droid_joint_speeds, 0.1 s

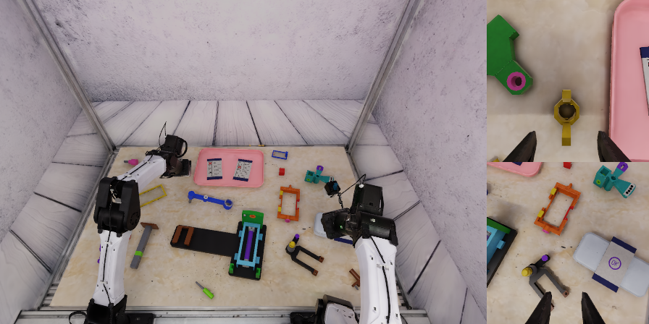R joints -15 57 55 -59 -18 -27, 246 -326 195, 55 14 -82, 25 -97 1, 26. L joints -12 135 110 -36 -6 -12, 565 201 48, 51 0 -86, 1 -100 1, 55. Camera -133 -67 892, 66 0 -75, 0 -100 0

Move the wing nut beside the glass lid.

[0.00, 0.00, 0.00, 0.00, 0.00, 0.00, 0.71, 0.03, 0.18, 0.15, -0.02, 0.04, 0.06, 0.39]
